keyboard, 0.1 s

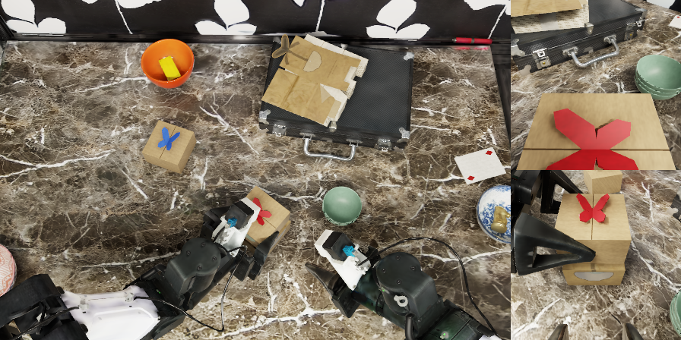R 91 829 202, -68 48 55, 63 1 77, 36. L -17 854 273, 59 37 71, 77 0 -64, 78. Camera 939, -2 92 40, 100 2 0

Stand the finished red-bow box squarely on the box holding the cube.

R> x1 L> f3 x3
